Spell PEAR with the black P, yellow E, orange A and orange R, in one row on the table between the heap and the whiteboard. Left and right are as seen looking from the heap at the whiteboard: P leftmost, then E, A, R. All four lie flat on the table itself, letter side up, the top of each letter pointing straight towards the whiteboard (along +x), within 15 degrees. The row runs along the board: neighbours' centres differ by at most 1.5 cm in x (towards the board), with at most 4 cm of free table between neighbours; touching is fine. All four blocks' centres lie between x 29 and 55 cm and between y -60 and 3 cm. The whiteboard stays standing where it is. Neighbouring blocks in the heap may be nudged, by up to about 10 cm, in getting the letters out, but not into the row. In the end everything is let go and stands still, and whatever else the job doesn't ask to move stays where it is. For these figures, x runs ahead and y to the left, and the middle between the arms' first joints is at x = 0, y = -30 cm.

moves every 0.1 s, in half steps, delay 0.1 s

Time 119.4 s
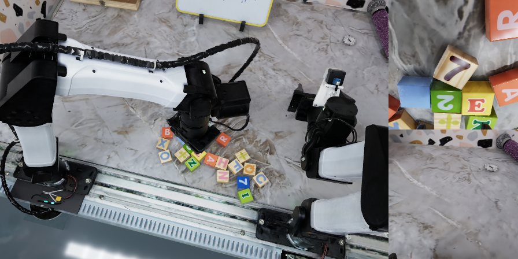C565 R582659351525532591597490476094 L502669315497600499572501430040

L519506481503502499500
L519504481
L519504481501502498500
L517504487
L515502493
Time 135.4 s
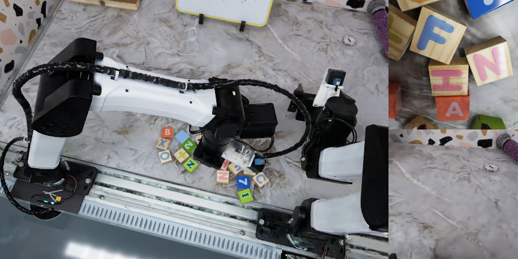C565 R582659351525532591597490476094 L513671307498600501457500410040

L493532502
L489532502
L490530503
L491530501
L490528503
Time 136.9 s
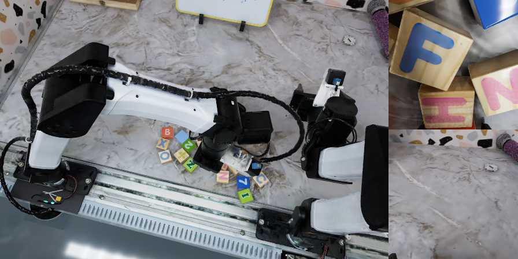C565 R582659351525532591597490476094 L513679307497600501457500410040

hold
hold
hold
L499500502500498500478
L500500500500498500478
L500500500500498500488
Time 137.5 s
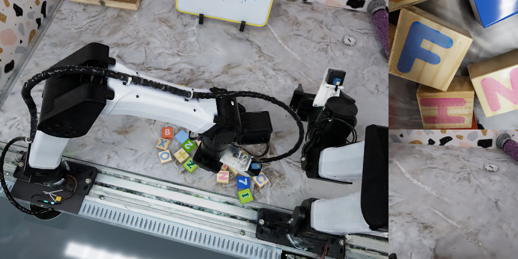C565 R582659351525532591597490476094 L512679307497600501457500410029

L500500500500498500490
L500500500500500500490
L500500500500500500490
L500480500
L500462500
L502444501
L504428501
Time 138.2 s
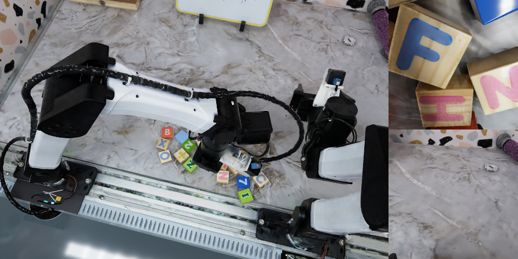C565 R582659351525532591597490476094 L512678307496600501458499409028

L506436502
L502450501
L500460500
L503462499
L506462500500500494490
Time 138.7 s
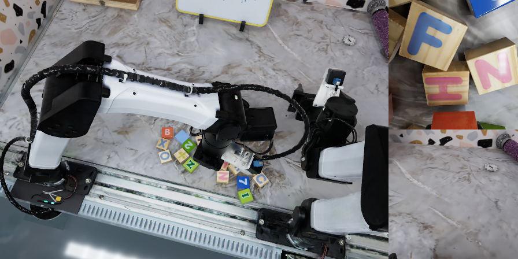C565 R582659351525532591597490476094 L512674307494600501458498409028

L508462501501500492490
L508464501501500492490
L506474500500500494490
L504488499
hold
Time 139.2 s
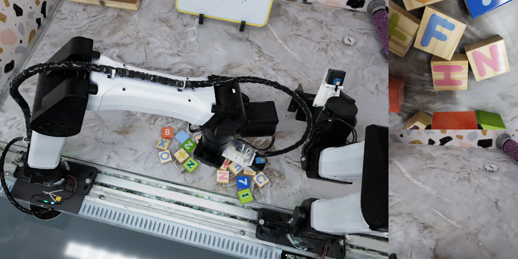C565 R582659351525532591597490476094 L513669307498600501458500409028

L498506499
L497506501
L500506500
L500506500
L500506500
L500506500
L500506500
L500506500
L500506500
L500506500500454500490
L500506500500406500490
L500506500500368500490
L498506499500348500490
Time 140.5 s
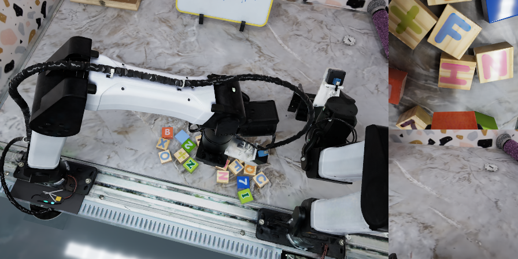C565 R582659351525532591597490476094 L513669307498600501480500402028

L495506521499374502490
L489504543499404502490
L485504569499426502490
L483504587500434500490
L487504561500454500490
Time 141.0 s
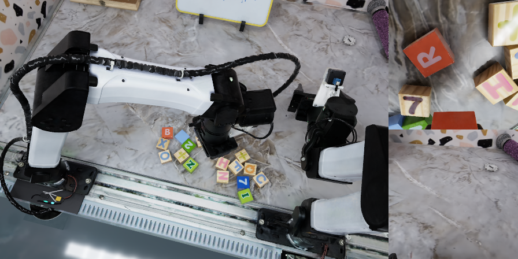C565 R582659351525532591597490476094 L512669314497600500545501411028

L486504559500458500490
L487502563500456500490
L489502549500468500490
L488502564500462500490
L490502571500458500490
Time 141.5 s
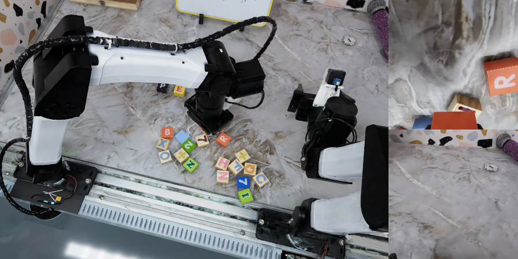C565 R582659351525532591597490476094 L509669328498600500568501426028

L494502553499468502490
L487504561497462501490
L483504566497458503490
L485504550497468503490
L485508561499462504490
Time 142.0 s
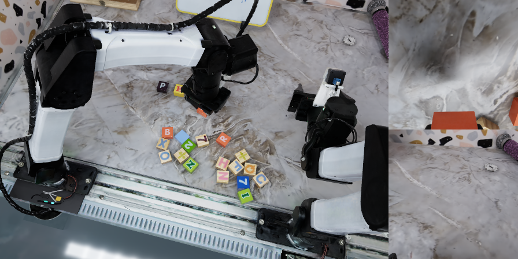C565 R582659351525532591597490476094 L508668341499600500583501445028

L483510562499460504490
L487510549497468503490
L485518550497468503490
L485524543497470503490
L488528540497472503490
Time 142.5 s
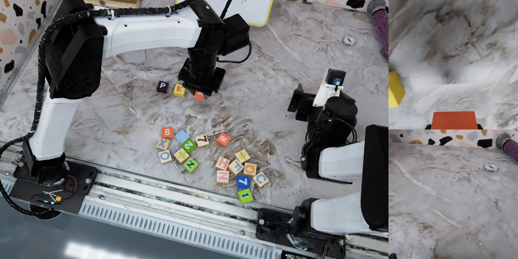C565 R582659351525532591597490476094 L506669352499600499593501464028

L492522529499478502490
L498524518500486500490
L503524510500492500490
L502530507
L498534506
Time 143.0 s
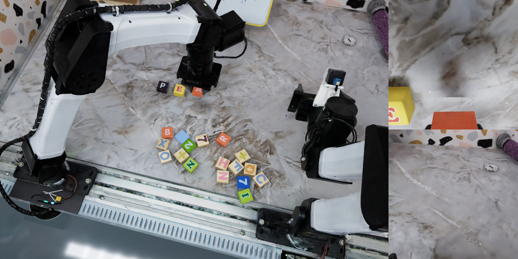C565 R582659351525532591597490476094 L505673356498600499597502474028

L496534505
L492530504
L492532504
L490534503
L490534503
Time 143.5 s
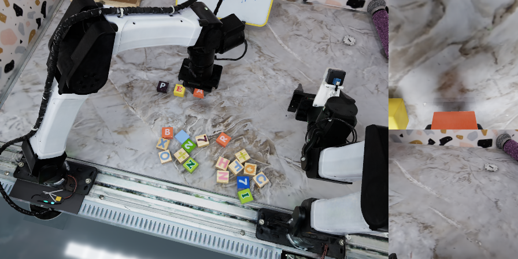C565 R582659351525532591597490476094 L505675357499600499597501475028

L491528501
L491522501
L489520501
L489520501
L489518501
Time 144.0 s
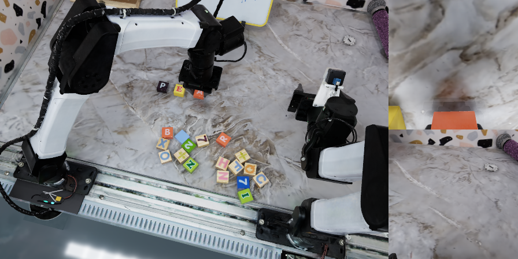C565 R582659351525532591597490476094 L505677357499600499597501475028

L491514501
L496510501
L498506499
hold
hold
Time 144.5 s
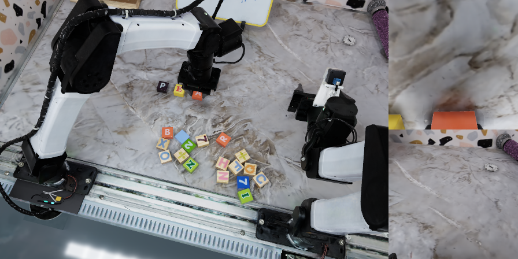C565 R582659351525532591597490476094 L504679357498600498597502476028

hold
L498500499500500500514
L498500499500500500513
L498500499500500500509
hold
L502496501
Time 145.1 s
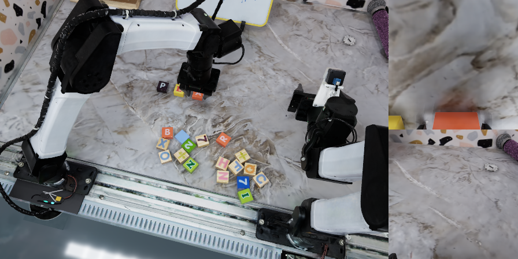C565 R582659351525532591597490476094 L504679357497600498597502475040

L502496501
L502474501
L502452501
L507436492501506498500
L512424485501510498500
L521432457501518498500
L529440434501524498500
L533450424501526496500
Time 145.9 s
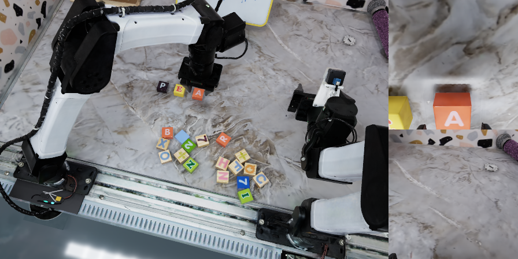C565 R582659351525532591597490476094 L505674356496600497596503473040

L538454420502528494500
L539458425503528492500
L540462421502528494500
L530464438502522494500
L531468441502522494500
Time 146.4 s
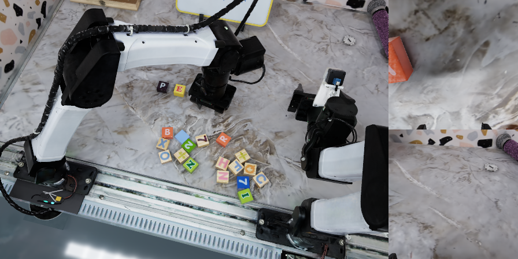C565 R582659351525532591597490476094 L512673340495600498591504458040

L529472447502520494500
L531474447502520494500
L530476451502520494500
L526480456502518494500
L518482472501514496500
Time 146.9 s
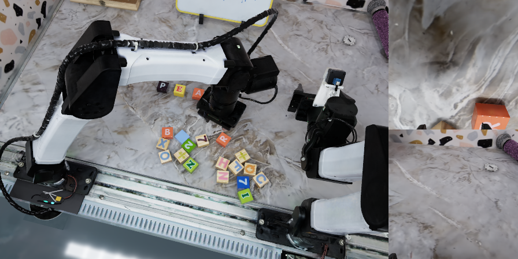C565 R582659351525532591597490476094 L517672330496600499586503448040

L514488479501510496500
L515490482501510496500
L516492478501510498500
L517494476501512498500
L517498476501512498500
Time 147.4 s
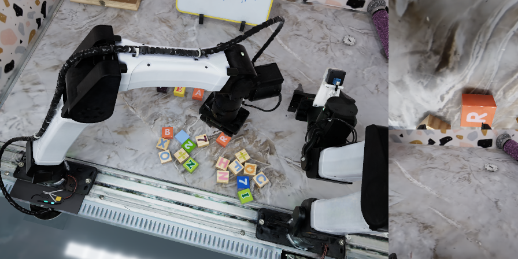C565 R582659351525532591597490476094 L519671326496600499583502444040

L514500477501510498500
L515502482501510498500
L513500486501508498500
L512498489501506498500
L511496493501506498500
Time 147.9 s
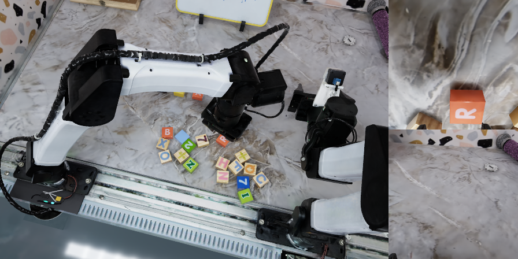C565 R582659351525532591597490476094 L519672324496600499582503442040

L511494493501506496500
L511494493501506496500
L511494493501506496500
L511494493
L508496496
L506496500
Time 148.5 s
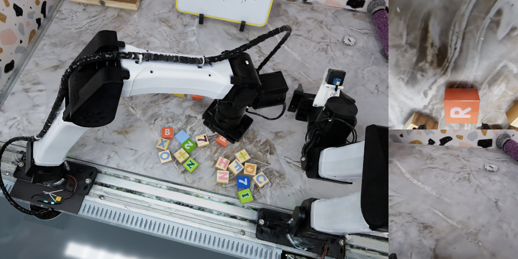C565 R582659351525532591597490476094 L521672323497600499581502441040

hold
hold
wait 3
L499514497
L501524496
L500530494
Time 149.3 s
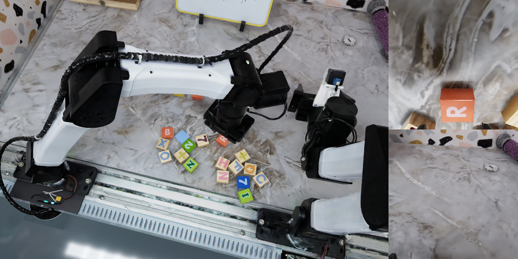C565 R582659351525532591597490476094 L521671323498600499580501440040

L496530492
L492530493
L493528495
L492530497
L492528497
